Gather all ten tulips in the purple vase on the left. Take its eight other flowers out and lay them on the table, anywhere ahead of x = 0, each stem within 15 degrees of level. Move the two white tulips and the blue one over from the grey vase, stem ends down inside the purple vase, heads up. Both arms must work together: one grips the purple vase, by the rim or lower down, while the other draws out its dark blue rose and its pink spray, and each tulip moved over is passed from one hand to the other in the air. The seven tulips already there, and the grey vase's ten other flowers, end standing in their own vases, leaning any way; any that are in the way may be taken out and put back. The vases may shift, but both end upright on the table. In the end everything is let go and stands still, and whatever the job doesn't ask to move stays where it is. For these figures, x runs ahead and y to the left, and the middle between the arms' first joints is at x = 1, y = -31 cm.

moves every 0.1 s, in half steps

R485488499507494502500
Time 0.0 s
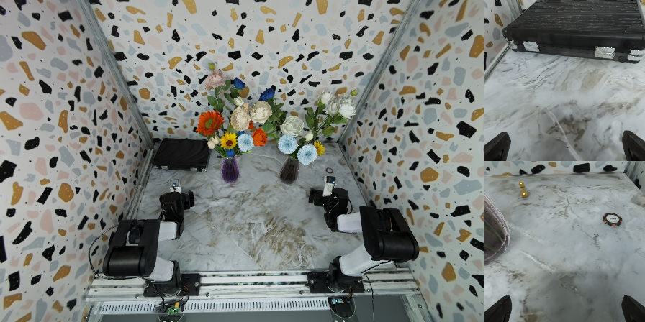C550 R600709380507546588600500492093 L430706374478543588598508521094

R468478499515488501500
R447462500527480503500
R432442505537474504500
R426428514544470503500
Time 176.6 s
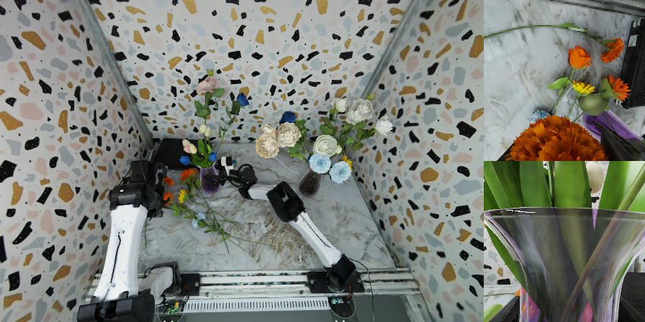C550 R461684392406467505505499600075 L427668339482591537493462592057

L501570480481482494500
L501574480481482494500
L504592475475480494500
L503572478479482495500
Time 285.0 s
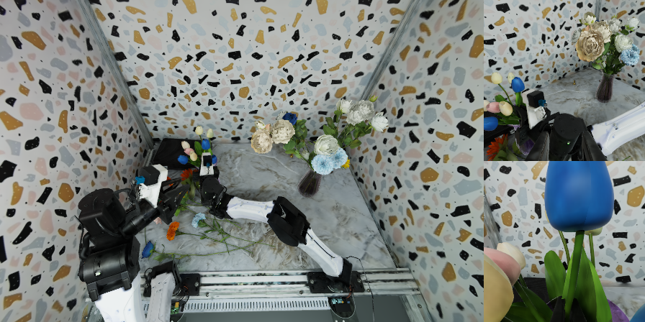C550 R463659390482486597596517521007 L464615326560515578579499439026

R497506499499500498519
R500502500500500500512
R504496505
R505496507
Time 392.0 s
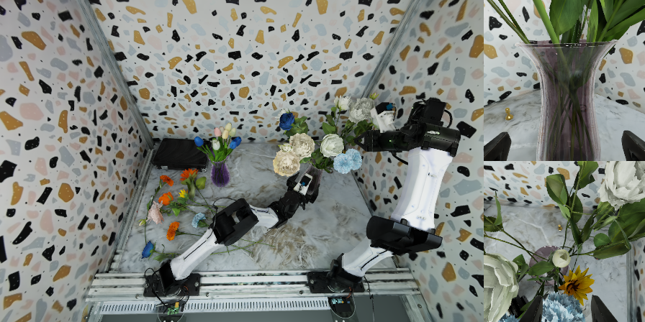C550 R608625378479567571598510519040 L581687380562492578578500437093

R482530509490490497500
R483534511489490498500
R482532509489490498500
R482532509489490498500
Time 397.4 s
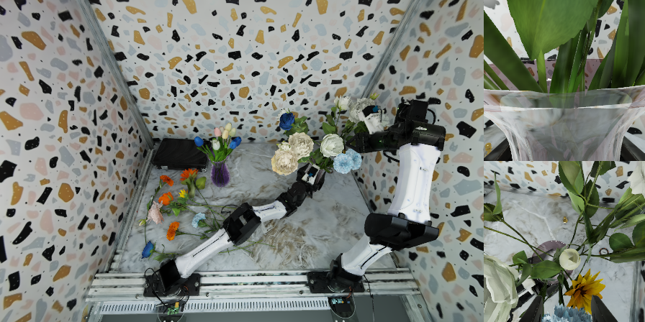C550 R604631381476572565596509526040 L593684395561478576578500437075

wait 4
R497514510499500496500
R494530519495500493500
R492548531492500490500
R492558537492500488500
R495558540493502488500
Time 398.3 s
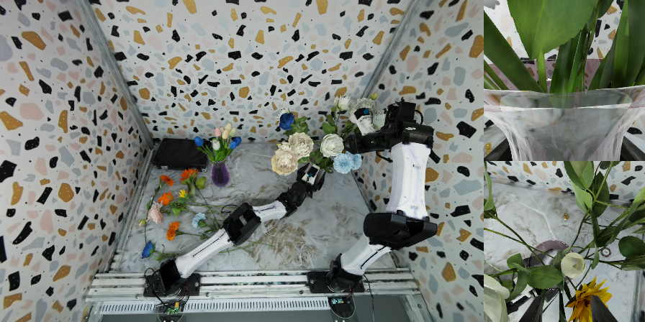C550 R602637384477575562596507528040 L593684395561478576578500437075

R502554540495504487500
R504542535496504489500
R504532530499504492500
R503528526500504494500
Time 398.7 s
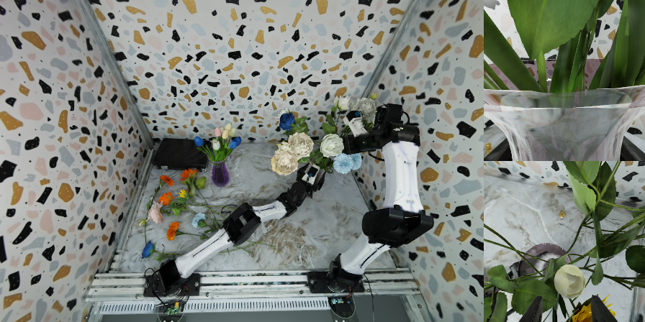C550 R602643389480577560596503528040 L593684395561478576578500437075

R499530522498504494500
R500526519
R500524517
R498530518
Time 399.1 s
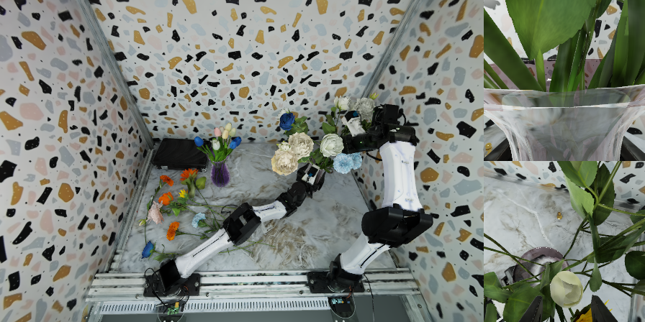C550 R602643391482577561596502527040 L593684395561478576578500437075

R496536518
R494540519
R495540517493502498500
R494542513491502499500
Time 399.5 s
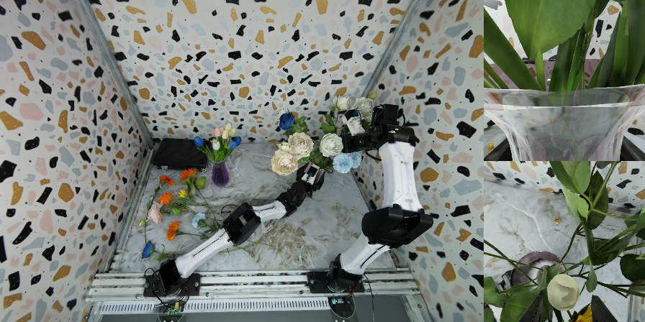C550 R602643392482575564596500526040 L592684395560478577579500438075

R495544510489500500500
R494544508489500500500
R494544506487500500500
R494544506487500500500
R494544506487500500500
R494544506487500500500
R494544506487500500500
R494544506487500500500
R496544506487500500500
R494544506487500500500
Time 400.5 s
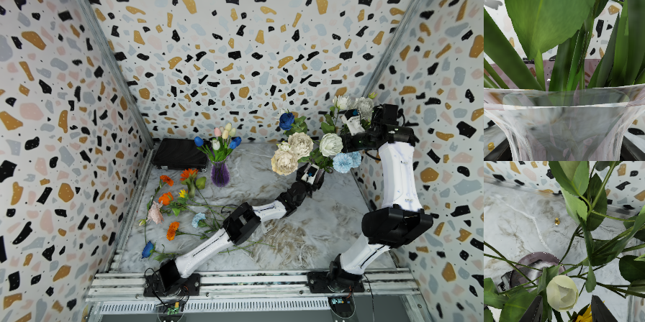C550 R602643392483575564596500526040 L592684395560478577579500438075

R496544506487500500500
R500500500500500500500
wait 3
R502484489503500501500
R505468477504498501500
R509448465507498502500
R509430454510496503500
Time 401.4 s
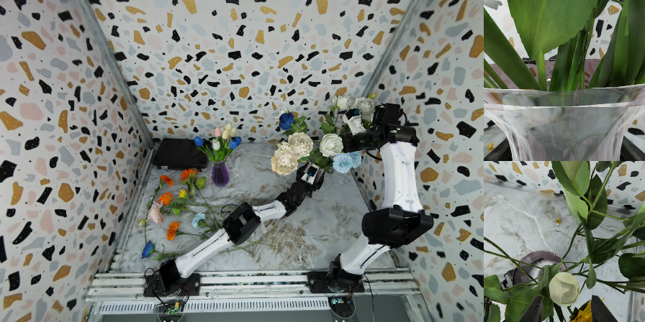C550 R602640391482574565596501527040 L592684395561478577578500438075

R519420446516492503500
R523426441518488502500
R532444440520482501500
R531452444523478500500
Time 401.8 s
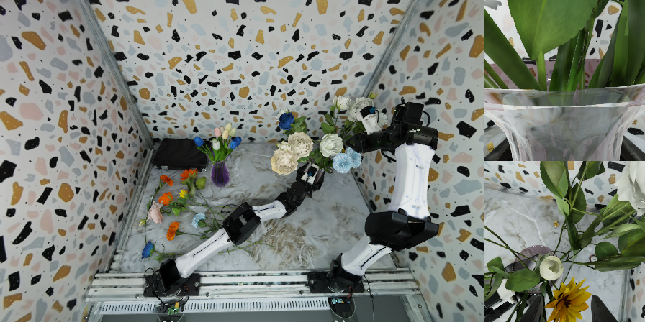C550 R609634386479570568596501529040 L592684395561478576578500438075

R523458451525476498500
R511468460523474498500
R504472469518476498500
R501474472518480498500
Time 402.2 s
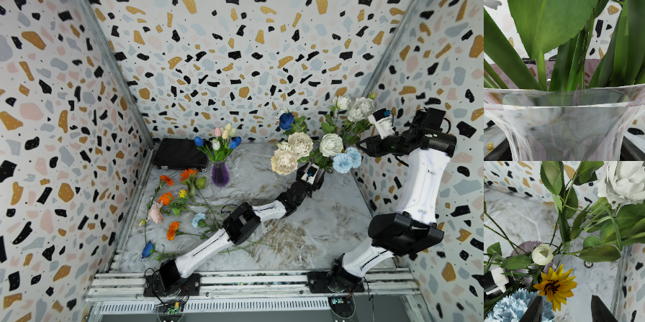C550 R615632382473564572593499536040 L592684395561478576578500438075

R499476473516482498500
R501480474515486499500
R501476474515486499500
R499476475515486499500
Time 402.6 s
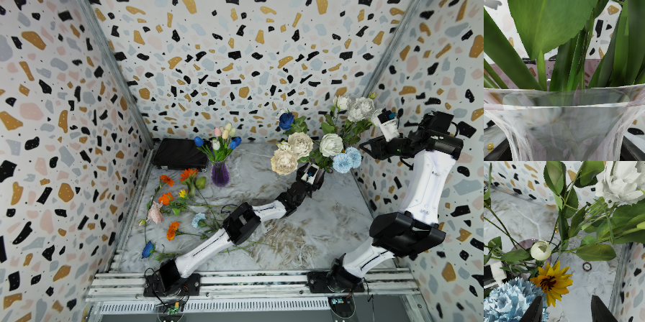C550 R617632380469561573591497541040 L592684395561478576578500438075

R498478477513488500500
R494480479510490499500
R489484483506492500500
R488484483504494501500
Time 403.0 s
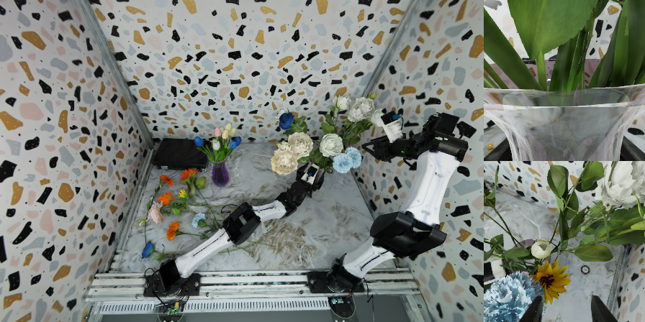C550 R618631379467559574590495544040 L592684395561478576578500438075

R490486484
R490486484
R493484486
R493486488
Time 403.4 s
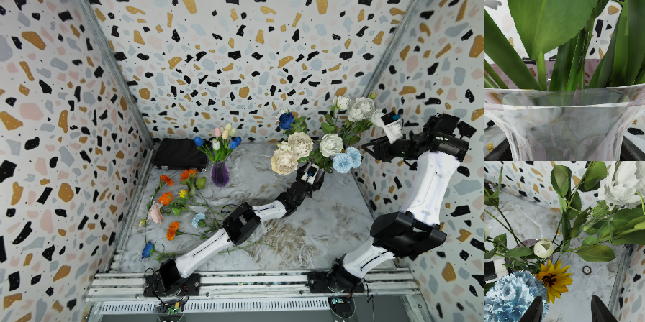C550 R618631379466559573589496545040 L592684395561478576578500438075

R494486489
R495486491
R495486493
R497490497
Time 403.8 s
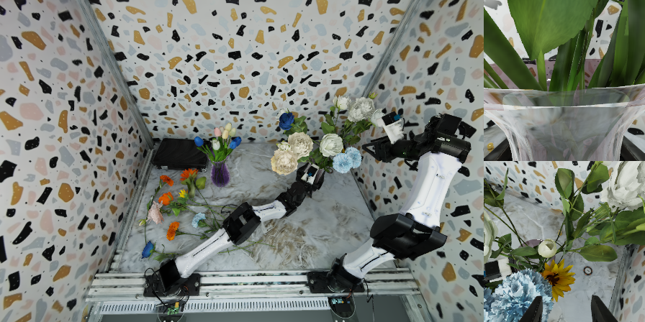C550 R617629378465558574589495546040 L592684395561478576578500438075

R500494500
hold
hold
hold
